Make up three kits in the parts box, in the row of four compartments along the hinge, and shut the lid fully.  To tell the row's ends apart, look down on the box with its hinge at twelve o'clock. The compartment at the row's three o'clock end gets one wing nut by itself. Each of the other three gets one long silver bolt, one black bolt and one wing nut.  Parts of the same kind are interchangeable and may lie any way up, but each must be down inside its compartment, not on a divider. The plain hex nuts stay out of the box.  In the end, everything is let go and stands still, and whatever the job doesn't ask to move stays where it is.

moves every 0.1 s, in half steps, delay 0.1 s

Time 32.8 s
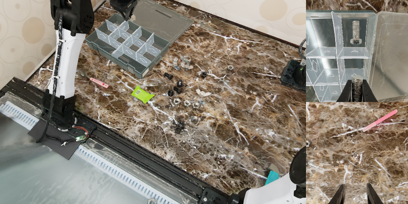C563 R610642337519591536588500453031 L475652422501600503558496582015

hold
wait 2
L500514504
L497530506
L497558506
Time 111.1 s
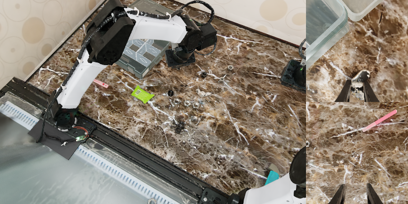C563 R610642337519591536588500453031 L525674380493595532598500522018

L500434500499496498490
L504398503499494494490
L494370510495486491490
L476360514491480489490
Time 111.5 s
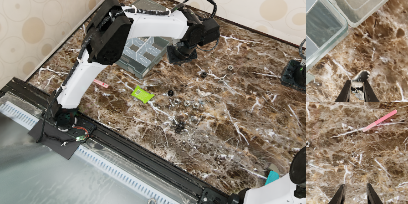C563 R610642337519591536588500453031 L526667381493595532597499523018

L449374524487472489490
L423392538484468488490
L399416556481460486490
L389432568480456481490
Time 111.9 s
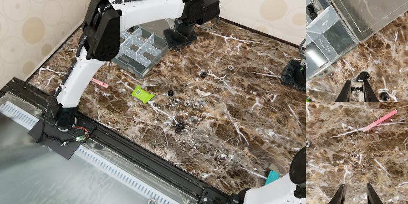C563 R610642337519591536588500453031 L521653386493596527593497536018

L382454579480450477490
L377474584477448476490
L380494580477450476490
L389504580478452478490
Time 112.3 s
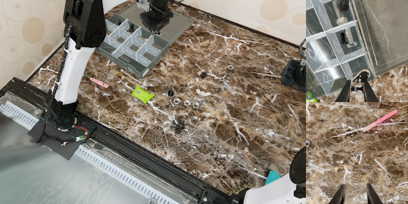C563 R610642337519591536588500453031 L500649402494598516579495561018

L406508566482460480490
L424512561484468484490
L445516549488478486490
L456516540489484488490
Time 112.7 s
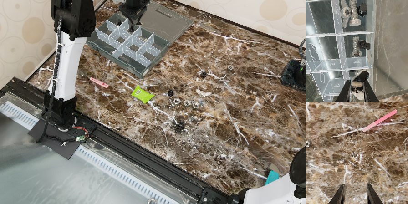C563 R610642337519591536588500453031 L483652415497600508563496578018

L470508524492492490490
L483498519495496491490
L494490510497500490490
L500488504498502492490
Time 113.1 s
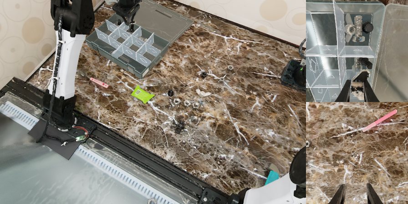C563 R610642337519591536588500453031 L477655420498600504557497582018

L500490500498502492490
L500490500497502495490
L500490500497502495490
L498490501497500495490
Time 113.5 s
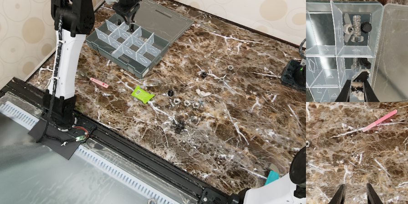C563 R610642337519591536588500453031 L477655420499600504557497582018

L498492501
L498496501
hold
hold
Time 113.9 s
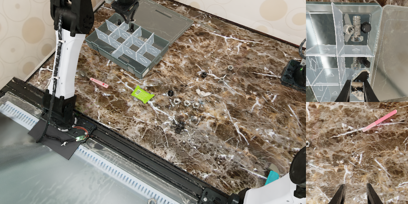C563 R610642337519591536588500453031 L477654420501600503557497582018

hold
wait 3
L500512500
L500524500
L497542499
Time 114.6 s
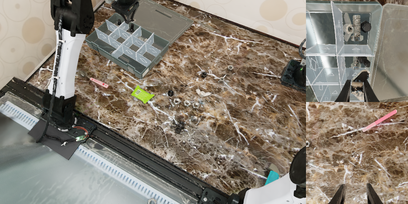C563 R610642337519591536588500453031 L477654420502600502557497582018

L497556499
L499550503
L502538508507500496490
L504522511510500497490
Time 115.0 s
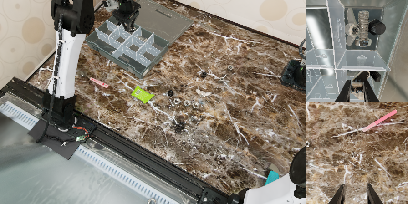C563 R610642337519591536588500453031 L476663418500600499557501582018

L503512510509500495490
L503500510507500496490
L501494506507500496490
L500492504506500499490
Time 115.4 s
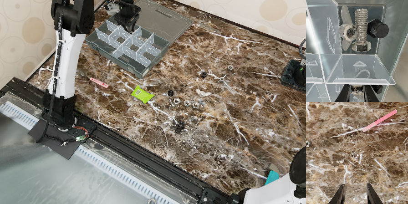C563 R610642337519591536588500453031 L477667419501600501557499582018

L499492503
L498490501
L498490501
L498490501
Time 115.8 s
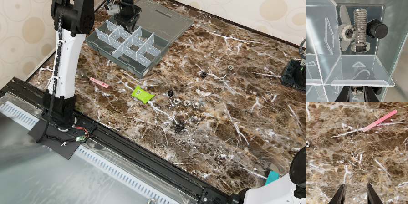C563 R610642337519591536588500453031 L477667419501600501557499582018

L499486503
L499486503
L499488503
L498492501
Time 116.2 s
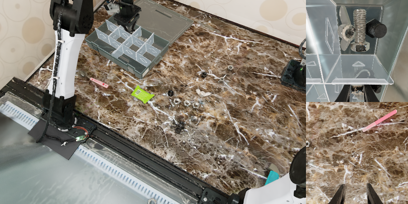C563 R610642337519591536588500453031 L477666420502600502557497582018

hold
hold
hold
L499502498498500501514
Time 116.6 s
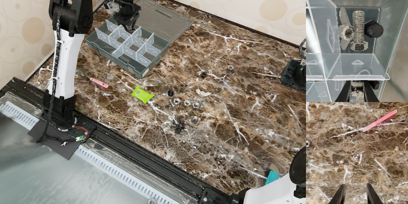C563 R610642337519591536588500453031 L477666420502600503557496582018

L500502500500500500507
hold
hold
hold
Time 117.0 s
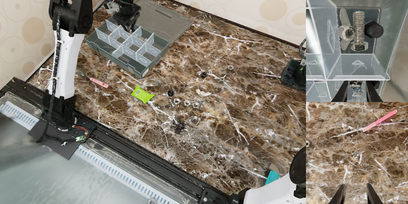C563 R610642337519591536588500453031 L476666420502600503557496582025

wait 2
L500486500
L500472500
L503436498499504498500
L508400498503508496500
L541394475506522494500
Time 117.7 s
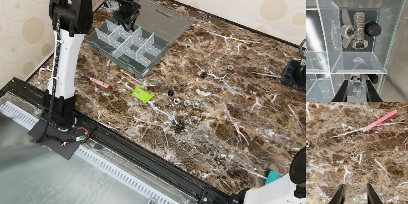C563 R610642337519591536588500453031 L477661420502600504558496582025

L571408442506536494500
L611438411510556492505
L645458399515570490505
L652482399523580487506
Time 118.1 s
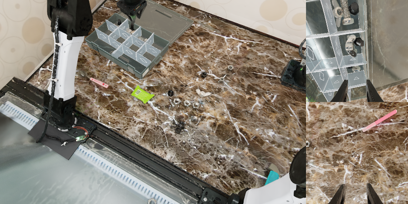C563 R610642337519591536588500453031 L487647412506599509571490569028

L654496415531584485500
L652506427538586486506
L653506438544588485500
L655508441550588486506
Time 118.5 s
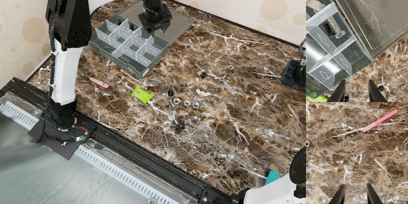C563 R610642337519591536588500453031 L509648394515598514593481531035

L654508444555588488500
L659510444559586490500
L663510444561584491500
L667514442562578493500
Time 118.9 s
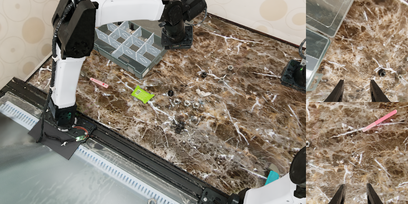C563 R610642337519591536588500453031 L530652379527593525596477481039

L666534440563574497500
L652550445556560501500
L643544453549550502500
L627520469541536496500
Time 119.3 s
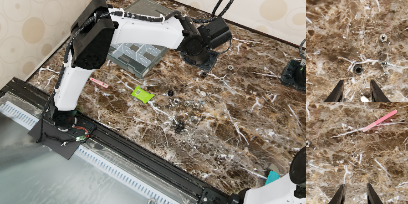C563 R610642337519591536588500453031 L551658366537586535581489442039

L611502477535526492500
L582498487525518491500
L564502492518512492500
L545506498512506493500
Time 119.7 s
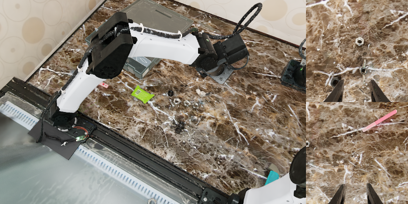C563 R610642337519591536588500453031 L564660361542581540572497430039

L537504500510504492500
L532504500508502493500
L531502499505502493500
L531502499505502493500
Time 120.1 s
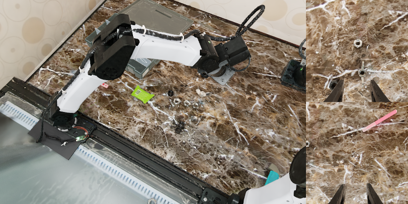C563 R610642337519591536588500453031 L565660361542580542571500429039

L530504497505502493500
L526506497503502494500
L517504497
L510498501
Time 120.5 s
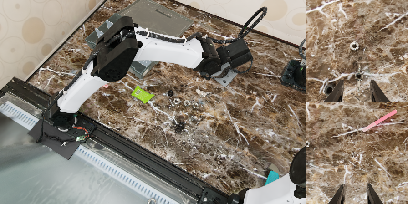C563 R610642337519591536588500453031 L568661360544579543570500429039

L506494503
L502494503
hold
hold
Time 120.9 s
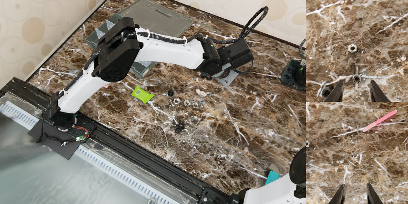C563 R610642337519591536588500453031 L569661361546578543570499428039

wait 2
L497514499
L498526501
L497548502
L494572501
L490582499
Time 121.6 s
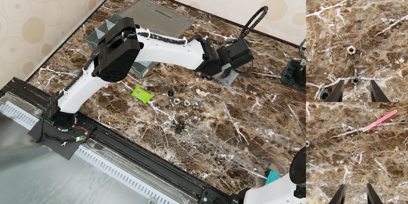C563 R610642337519591536588500453031 L570662361547576544570497428039

L493578499
L496554500
L496534500
L496522500
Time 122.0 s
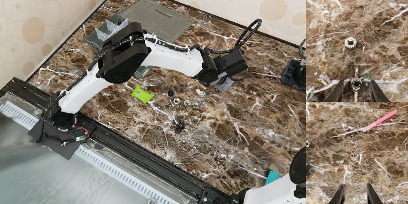C563 R610642337519591536588500453031 L570671361546577543570498428039

L493520499
L492520498
L490522499
L489522497
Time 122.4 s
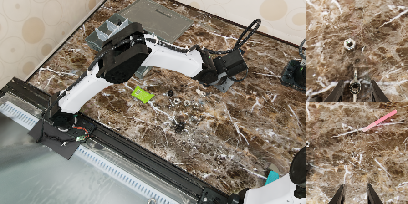C563 R610642337519591536588500453031 L570671361547577544570498428039

L490520499
L493514499
L496508500
L499504498
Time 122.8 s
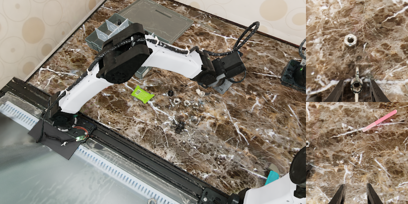C563 R610642337519591536588500453031 L569673360546578543570499428039

hold
hold
hold
L500500500500500500470
L500500500500500500470
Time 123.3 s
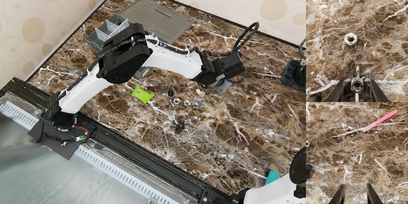C563 R610642337519591536588500453031 L569674360546578543570499428033

L500500500500500500484
L500500500500500500492
L500500500500500500492
L500500500500500500492
L500484500
L500468500
L498426501498500501490
L498382501497500502490
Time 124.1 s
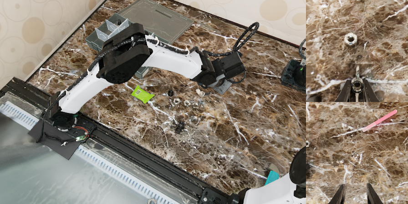C563 R610642337519591536588500453031 L568674360545578543570499428018

L487346510491498505490
L472328516485496506490
L432346531479494512490
L397370546473492517490
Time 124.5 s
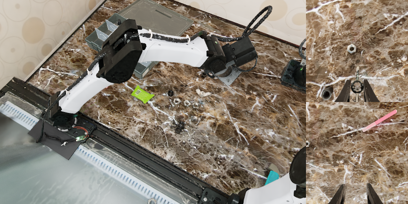C563 R610642337519591536588500453031 L570658362543581541570499428018

L359408560466490526490
L342434565463490528490
L328458566459490530490
L325472563457492531490
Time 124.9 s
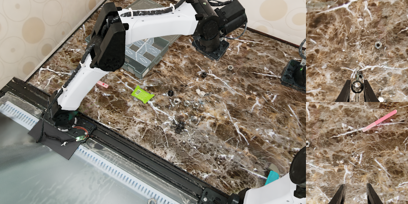C563 R610642337519591536588500453031 L552649375530590532576498435018

L325488556456494531490
L328502550456494531490
L345502538460498527490
L362504531466500521490
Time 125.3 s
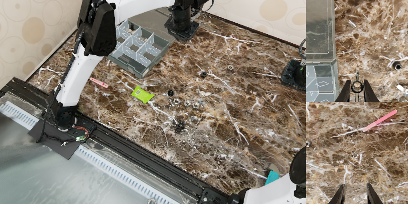C563 R610642337519591536588500453031 L526651390513598516581499442018

L392502519473502517490
L410506511477504513490
L435504497483504510490
L450504489484504509490
